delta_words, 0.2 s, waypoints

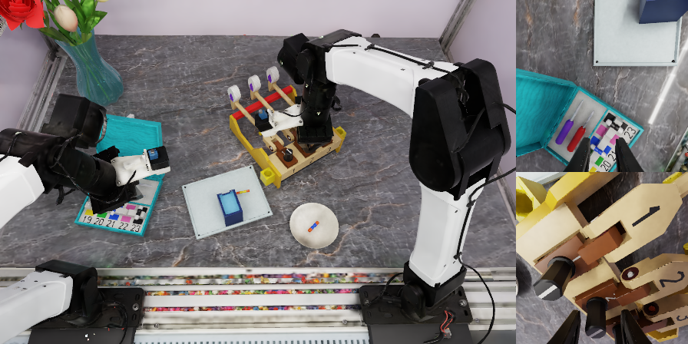R 119 625 451, 2 100 1, -4 -1 100, 36. L -229 599 315, 26 93 27, 34 17 -93, 22. Camera 709, 1 86 51, 100 -1 0

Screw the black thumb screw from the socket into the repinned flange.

R left 2 up 1 near 4 ccw 2 tipleft 1 close 5 L right 0 tipaway 0 open 1
